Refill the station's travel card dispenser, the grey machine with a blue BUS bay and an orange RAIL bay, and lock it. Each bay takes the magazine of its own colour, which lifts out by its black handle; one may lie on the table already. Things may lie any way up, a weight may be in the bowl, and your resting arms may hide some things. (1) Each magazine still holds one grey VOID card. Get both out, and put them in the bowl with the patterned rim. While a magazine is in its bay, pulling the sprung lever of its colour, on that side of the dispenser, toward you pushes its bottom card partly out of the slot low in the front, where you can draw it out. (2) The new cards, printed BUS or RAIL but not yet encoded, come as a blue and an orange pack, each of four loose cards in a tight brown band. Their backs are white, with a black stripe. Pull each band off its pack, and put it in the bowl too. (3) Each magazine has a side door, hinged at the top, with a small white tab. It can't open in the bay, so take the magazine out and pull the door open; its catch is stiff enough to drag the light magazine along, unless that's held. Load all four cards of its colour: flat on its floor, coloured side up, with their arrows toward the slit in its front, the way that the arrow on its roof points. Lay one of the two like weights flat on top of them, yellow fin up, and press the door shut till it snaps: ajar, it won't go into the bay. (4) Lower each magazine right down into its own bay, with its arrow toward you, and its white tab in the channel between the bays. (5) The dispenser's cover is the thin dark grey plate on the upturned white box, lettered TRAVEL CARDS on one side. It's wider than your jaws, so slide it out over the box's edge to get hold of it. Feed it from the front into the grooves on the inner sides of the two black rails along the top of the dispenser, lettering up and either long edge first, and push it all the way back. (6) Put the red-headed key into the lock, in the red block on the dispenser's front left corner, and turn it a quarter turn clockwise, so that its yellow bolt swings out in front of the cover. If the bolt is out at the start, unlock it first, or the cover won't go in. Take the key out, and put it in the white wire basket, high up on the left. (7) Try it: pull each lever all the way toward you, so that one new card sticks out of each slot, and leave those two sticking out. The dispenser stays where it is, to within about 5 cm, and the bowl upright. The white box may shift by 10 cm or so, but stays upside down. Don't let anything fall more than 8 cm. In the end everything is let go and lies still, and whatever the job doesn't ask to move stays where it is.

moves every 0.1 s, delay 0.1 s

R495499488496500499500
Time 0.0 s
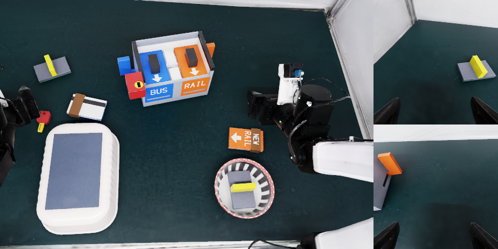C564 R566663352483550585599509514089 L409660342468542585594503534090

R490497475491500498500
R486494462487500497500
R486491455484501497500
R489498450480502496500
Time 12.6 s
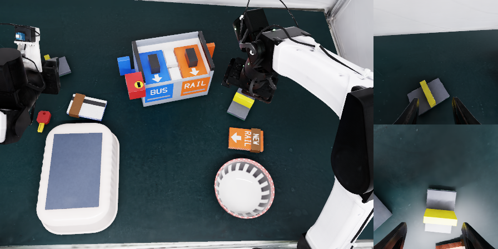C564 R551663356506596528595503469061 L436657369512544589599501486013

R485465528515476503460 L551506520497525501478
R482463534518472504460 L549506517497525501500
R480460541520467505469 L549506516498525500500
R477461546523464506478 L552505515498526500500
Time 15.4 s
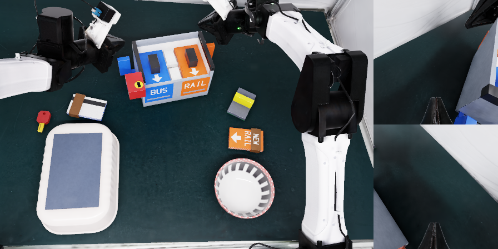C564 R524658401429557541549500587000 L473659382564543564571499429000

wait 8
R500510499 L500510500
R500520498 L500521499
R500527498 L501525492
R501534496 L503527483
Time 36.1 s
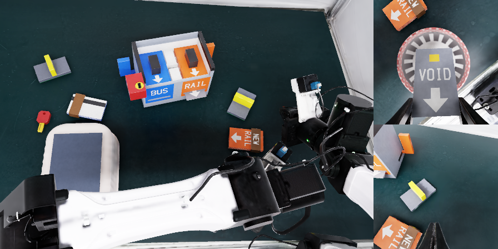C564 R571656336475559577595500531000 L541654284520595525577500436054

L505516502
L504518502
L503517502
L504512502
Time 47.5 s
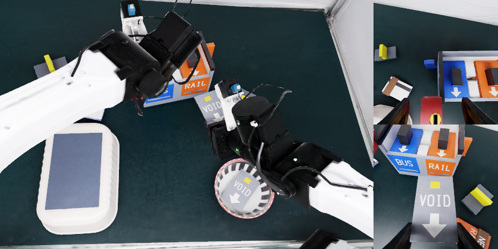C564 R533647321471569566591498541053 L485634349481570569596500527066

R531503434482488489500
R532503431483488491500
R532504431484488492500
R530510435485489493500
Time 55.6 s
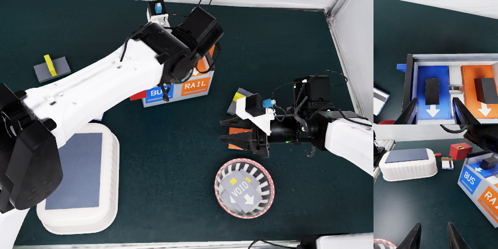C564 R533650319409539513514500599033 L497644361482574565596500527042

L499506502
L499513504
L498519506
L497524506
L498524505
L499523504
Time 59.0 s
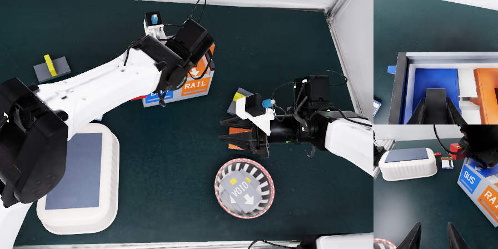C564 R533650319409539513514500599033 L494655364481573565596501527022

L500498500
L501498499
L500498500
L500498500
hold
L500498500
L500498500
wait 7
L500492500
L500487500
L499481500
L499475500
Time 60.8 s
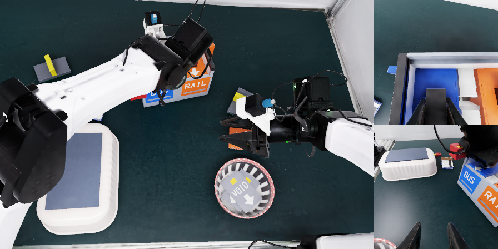C564 R533650319409539513514500599033 L494654364481574565596500527022

L499472500
L499472500
L499474500
L499476500
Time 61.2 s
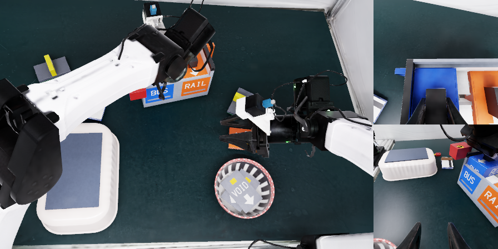C564 R533650319409539513514500599033 L494647364482574565596500527022

L498477501
L498477501
L498476501
L498478501
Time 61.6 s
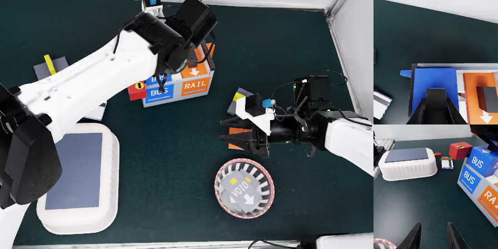C564 R533650319409539513514500599033 L494640364482574565596499528022

L498479501
L499482501
L503487496
L507493491
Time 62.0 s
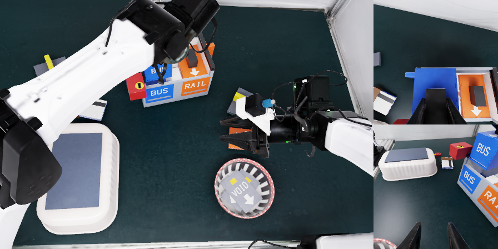C564 R533650319409539513514500599033 L494632363483573566596497527022

L510500487499500503490
L511501486
L510499488
L508496490501498502490
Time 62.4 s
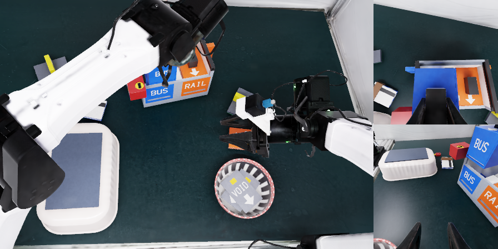C564 R533650319409539513514500599033 L497631358484575564597499525022

L508493491502497501490
L508494490502497502490
L507502488502497502490
L507509487502496502490
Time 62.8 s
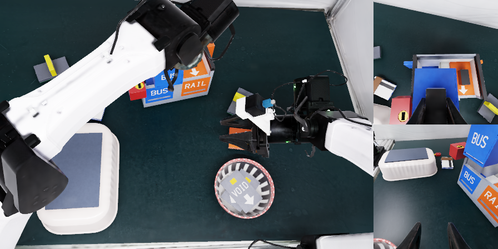C564 R533650319409539513514500599033 L501627354486575565597496525022

L506513486501495501490
L507508485503495499490
L510498477504494497490
L512492470505494495490
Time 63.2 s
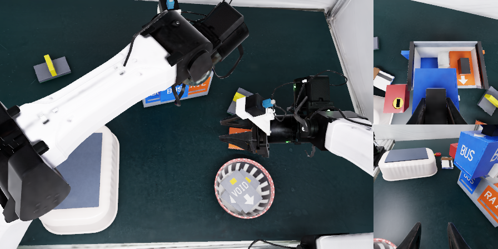C564 R533650319409539513514500599033 L504632347485577562596497527022

L513488471505494495490
L506491466504495497490
L500494465504495500490
L496497465503496502490
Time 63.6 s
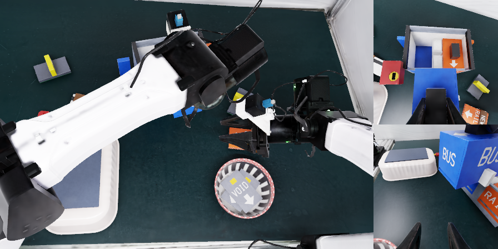C564 R533650319409539513514500599033 L509630336489577563595491528022

L492504468504498503490
L486513470504499504490
L479523476504500505490
L481526483505501504490
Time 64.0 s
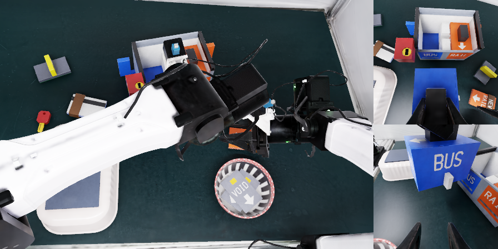C564 R533650319409539513514500599033 L505634322486578561596496527022

L485527489507501503490
R494507505498494498500 L487530492507502502490
R488514509496488495500 L489531493507502502490
R488516508496488495500 L494522498506502501490
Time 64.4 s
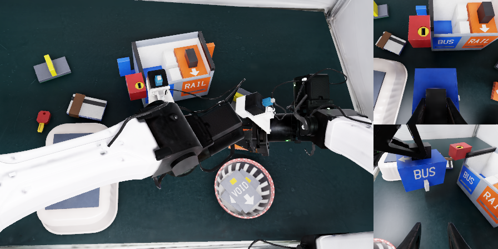C564 R532650323409540510511500599033 L498645316485577562597499524022

R482523500493484493500 L494520500507502501490
R479528495492481492500 L493523500507502501490
R472533494492479494500 L493525500506502502490
R471535489494480496500 L497523502505502503490
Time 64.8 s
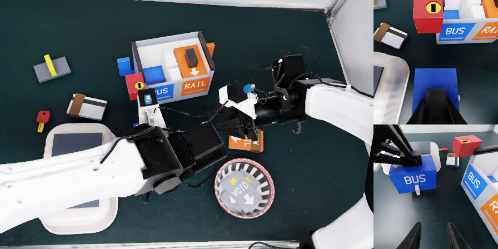C564 R525657328411545494494502600033 L493654313485577562597500523022

R480526483494486497500 L502513505506501502490
R484523482497491500500 L504509506506501501490
R486520484499494502500 L503510506505501503490
R485522484500495504500 L501511505504500504490
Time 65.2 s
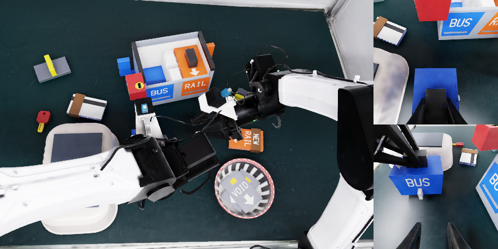C564 R518664325413546483482502598033 L494657313488576564597497522022

R485524482499496504500 L500511505504500504490
R487519485498497505500 L499513504504500505490
R489514487498498505500 L498512504503500506490
R491512489498499505500 L498510504503500506490
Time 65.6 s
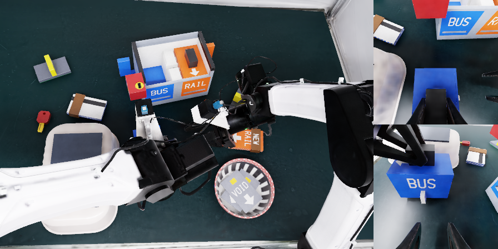C564 R516668322412545482480499598033 L494658313489576564597496522022

R492512486497499505500 L498509504503500506490
R492512486497498505500 L498509504503500506490
R492512486497498505500 L498509504503500507490
R493511486497498504500 L497509503503500507490
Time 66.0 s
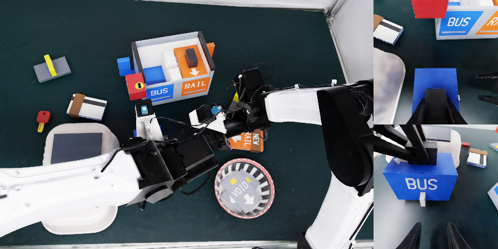C564 R514671321411543483480496598033 L494658313489575565597495522022

R495509486496499503500 L498509503502500506490
R496507488495499503500 L499505502501500504490
R497505488495498502500
R497505488494498502500
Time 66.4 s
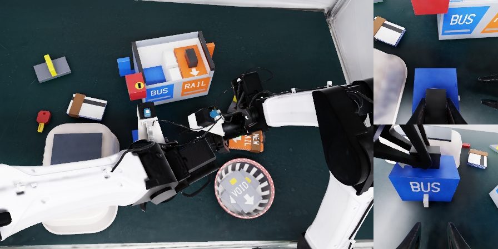C564 R513671321410542484481495598033 L493661314485574566598500522022

R497505487494498502500
R497505487494498502500
R498505488495498501500 L502499500
R499504492496499501500 L502499500
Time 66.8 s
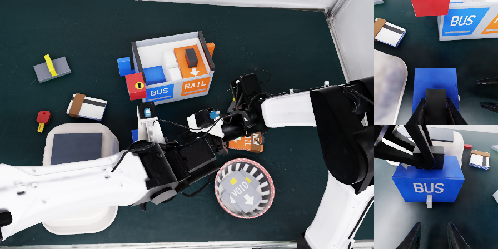C564 R513672319410540482479498598033 L493661314485573566598501522022

R500501496 L502499500
R501501497
hold
hold
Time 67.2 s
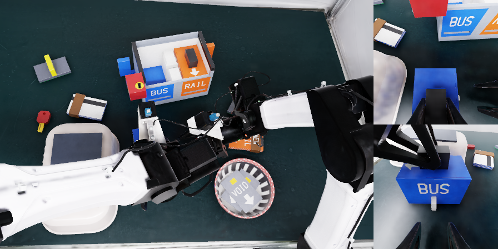C564 R513673318410539481479499598033 L494660314485573566598500522022

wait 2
R493503499
R486505498
R487505498
R486505502
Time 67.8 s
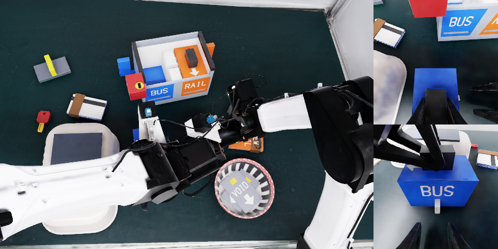C564 R510674315410538479477502597033 L494660314485573566598500522022

R488505505503502500500
R487505505503502500500
R490505504503502500500
R491504506503502499500
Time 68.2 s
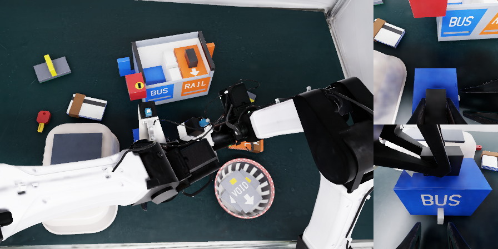C564 R506675314410537478477502597033 L494660314485573566598500522022

R492504507504502499500
R491505506504502499500
R491506505503502499500
R492506506503502498500
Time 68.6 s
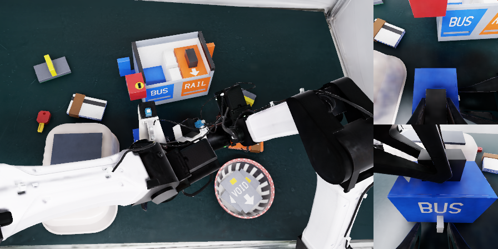C564 R504676314409536478477502597033 L494660314485573566598500522022

R495504508504502498500
R497503508504503498500
R499503508504503498500
R499503508504502498500
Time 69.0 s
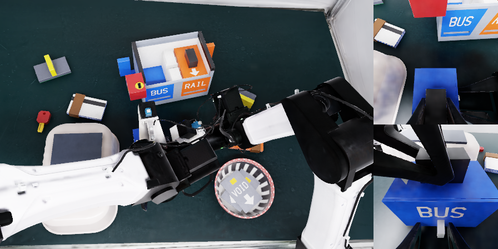C564 R503676314409536479478502597033 L494660314485573566598500522022

R499503507504502498500
R499502507504502498500
R499502507503501498495
R499501505502501499495
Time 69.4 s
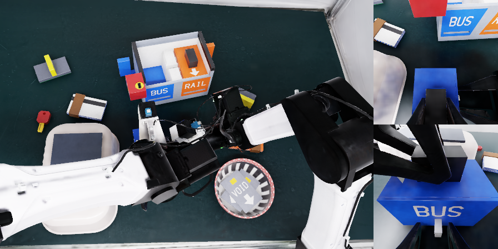C564 R503677315409538480479500598031 L494660314485573566598500522022

R499500503501500500494
R499499503501500500494
R499499502501500500494
R499498502501500500494
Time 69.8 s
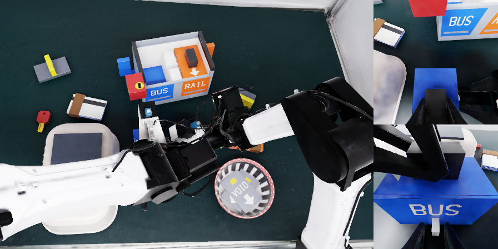C564 R503677315410539481479499598023 L494661314485573566598500522022

R499499501501500500494
R499499500500500501494
R500499500500500501494
R500499500500500501494
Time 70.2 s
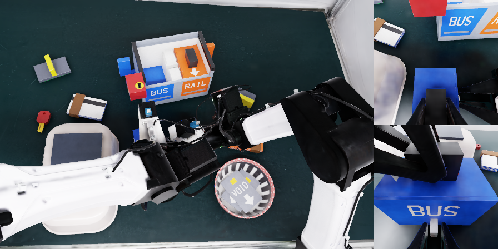C564 R503677316410539481479499598014 L494661314485573566598500522022

R500499499500500500495
R500499499499500500495
R500499499499500500495
R501500500500500500495
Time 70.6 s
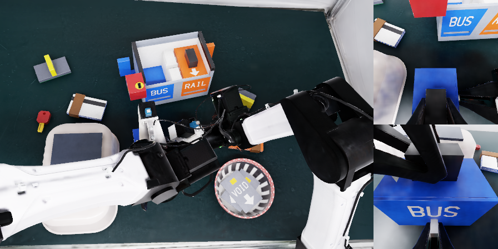C564 R503677315410538481479499598008 L494660314485573566598500522022

R501500500500500500495
R501500500500500500495
R501500500500500500507
hold
hold
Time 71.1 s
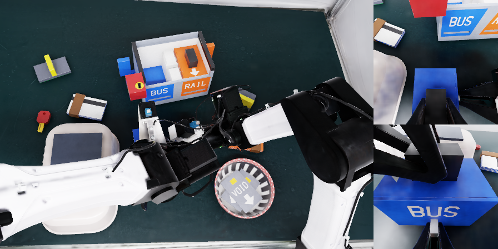C564 R503677315410538481479499598008 L494660314485573566598500522022

hold
R508498502 L495501500
R515496503 L489502499
R519494504 L484503499
R523492505 L478502498
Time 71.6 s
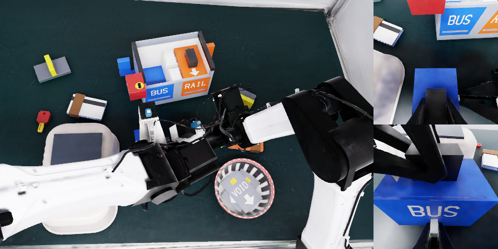C564 R504677315410538480478499598008 L495661314488573567598496522022

R526492505 L473504495500500504490
R527492505 L466506494499500507490
R522494505 L459508493498500511490
R517497505501503498500 L452510492497500515490
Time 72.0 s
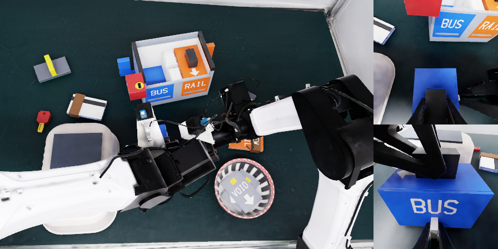C564 R509674316409536478476499597008 L497660314498572570596483520022

R514499505501503498500 L445512491496499518490
R513500507501504497500 L441513491496499521490
R515494508502504497500 L442513492496499523490
R517489509502504496500 L444513493496499524490
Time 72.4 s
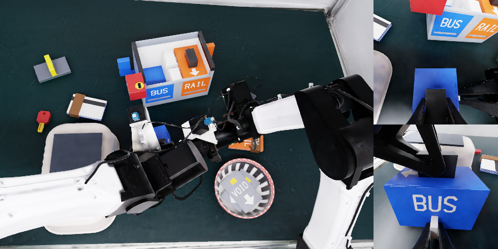C564 R509673315409534477475501597008 L496660313502571570595477520022

R518483509503504496500 L446513494496499525490
R516479508503503497507 L449513494496499524490
R512477506503503497500 L459512494496499524490
R509476504502502498500 L468511494496500523490
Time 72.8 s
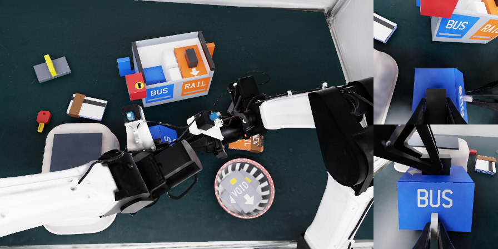C564 R512669317409536479478500597008 L493660313500572570596481520022

R507475503502502498500 L478510495496500521490
R506475504 L486510497496500519490
R505479503 L487510497497500516490
R504483502 L492509497498500513490
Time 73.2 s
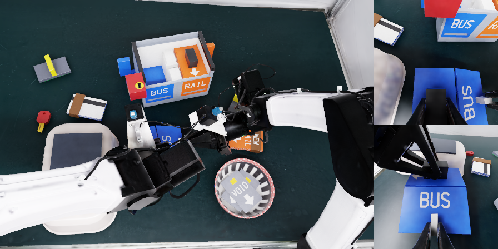C564 R513664318410540481479500598008 L492660314493573568597490521022

R502486501 L495507498498500511490
R502488501 L498507499498500510490
R501488501 L497506499499499508490
R501487501 L499506499499499506490
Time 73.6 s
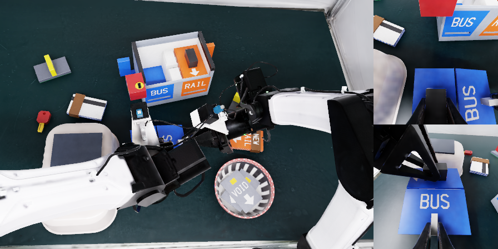C564 R514664318410540481480500598008 L492661314489573567598495521022

R500487500501499503500 L501505500500499505490
R499489500501499503500 L504505500499499505490
R498491499500499503500 L505506500499499504490
R497493499500499503500 L504507499
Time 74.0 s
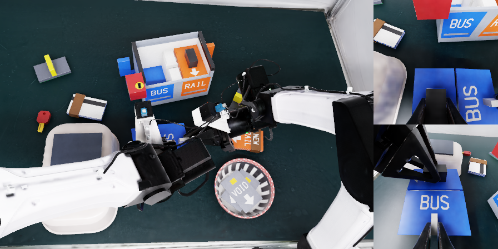C564 R515663318411541482480499598008 L493660314486573567598499521022

R498495499500499503500 L503507499
R498495500500500503500 L503506499
R498496500 L503506499
R498497500 L503506499
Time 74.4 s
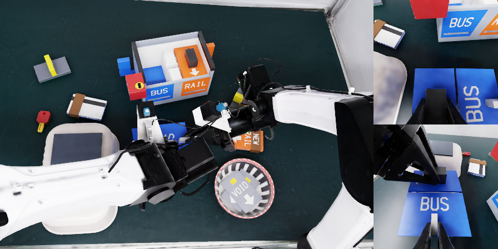C564 R515662318410540482480499598008 L493660314486573567598500521022

R498498499 L503506499
R499499499 L503505499
L503504499
R499501499 L503504499
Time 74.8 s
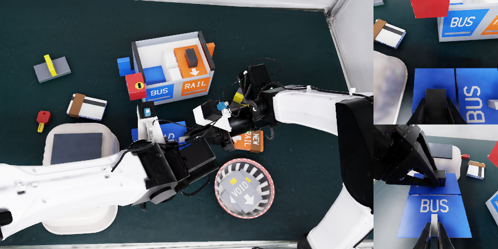C564 R514661318409538482480498598008 L493661314484573567598501522022

R500503499 L503504499
R500504499 L503504499
R501504499 L503504499
R501505499 L503504499
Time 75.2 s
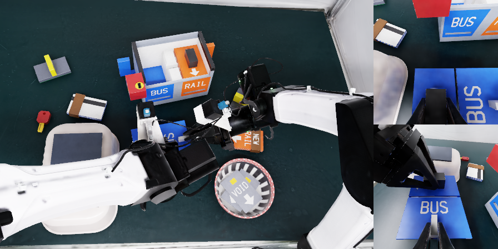C564 R514660318409537482480498598008 L493661314484573567597500523022

R501505499 L503504499
R501504499 L503504499
R501504499 L503504499
R501504499 L503504499
R501504499 L503504499
R501504499 L503504499
R501504499 L503504499
R501504499 L503504499
R501504499 L503504499
R501504499 L503504499
R501504499 L503505499
R501504500 L503505499
R501504500500500498514 L503502499
R501504500500500498512 L502499499
